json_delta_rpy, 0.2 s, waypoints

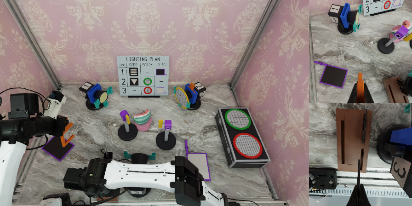R 68 123 127, 16 4 -99, 3 -100 -3, 3. L 268 294 281, 62 -17 -77, -26 -96 0, 8. Camera -127 -39 879, 63 -1 -77, -1 -100 1

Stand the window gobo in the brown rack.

{"right": {"position": {"x": 6.7, "y": -0.7, "z": -15.2}, "rotation": {"roll": -0.7, "pitch": -5.2, "yaw": -3.1}, "grip": 0.00}, "left": {"grip": 0.00}}
